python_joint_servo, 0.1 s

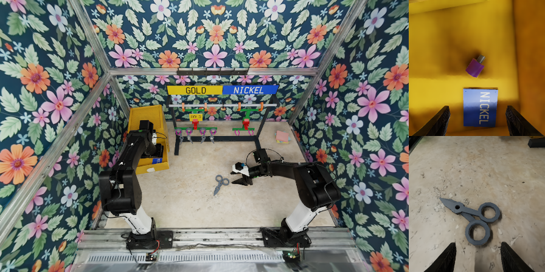R joints 14 99 45 -14 -55 -64, 273 -96 54, 0 84 -54, 100 -1 -2, 52. L joints 3 97 80 -58 1 1, 368 323 133, 26 1 -97, 3 -100 0, 62. Camera -117 68 886, 63 -1 -77, -1 -100 0
right.servo_j([0.243, 1.732, 0.783, -0.248, -0.966, -1.117])
right.gripper.move(0.052)
left.servo_j([0.047, 1.691, 1.403, -1.012, 0.016, 0.018])
left.gripper.move(0.062)

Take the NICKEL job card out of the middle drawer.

right.gripper.move(0.053)
left.servo_j([0.047, 1.697, 1.323, -0.924, 0.017, 0.017])
left.gripper.move(0.063)
